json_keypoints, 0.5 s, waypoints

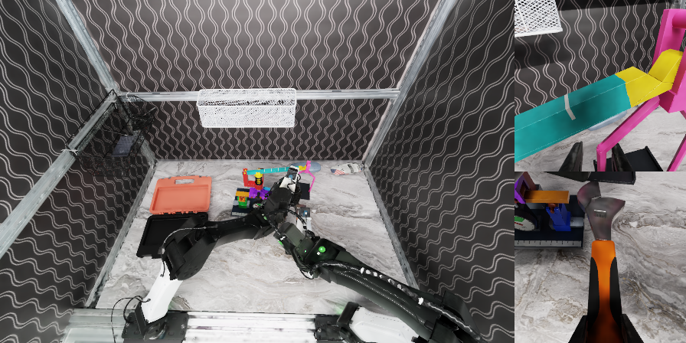R 249 -165 157, 69 -7 -72, -9 -100 1, 26. L 453 -149 222, 93 -35 -6, -36 -93 -7, 26. Camera -82 -44 870, 66 4 -75, 3 -100 -3
{"right": {"points": [165.9, -155.8, 243.5, 250.9, -141.7, 156.9, 246.6, -187.3, 157.4]}, "left": {"points": [340.7, -106.6, 229.9, 444.4, -170.7, 220.8, 461.0, -127.7, 224.0]}}

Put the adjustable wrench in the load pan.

{"right": {"points": [165.5, -155.3, 243.7, 250.0, -154.2, 157.9, 248.0, -174.1, 158.0]}, "left": {"points": [338.6, -108.5, 227.5, 442.4, -171.9, 216.3, 458.7, -129.6, 219.9]}}
